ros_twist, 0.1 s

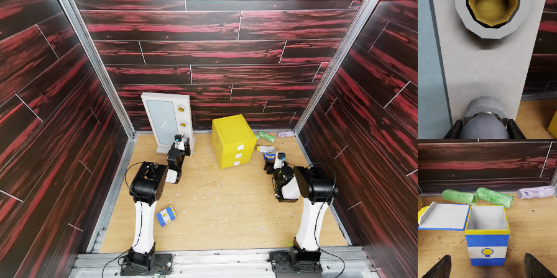R 481 -324 67, 98 -5 -17, -5 -100 -1, 68. L 571 187 139, 99 -15 0, -15 -99 4, 41. Camera -76 60 882, 66 -2 -75, -2 -100 1

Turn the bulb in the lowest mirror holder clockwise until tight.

right_twist: {linear: {x: 0.000, y: 0.000, z: 0.000}, angular: {x: 0.00, y: 0.00, z: 0.00}}
right_gripper: {position: 0.068}
left_twist: {linear: {x: 0.001, y: -0.010, z: -0.004}, angular: {x: 1.28, y: -0.18, z: 0.01}}
left_gripper: {position: 0.035}
